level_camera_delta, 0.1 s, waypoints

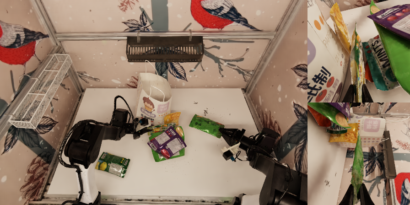R 304 741 434, -76 12 64, -10 -99 6, 12. L -41 845 516, 88 41 22, 13 24 -96, 13. Camera 909, -2 77 64, 100 2 0

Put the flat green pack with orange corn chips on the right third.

R551519529494520500499 L500502499499500500499
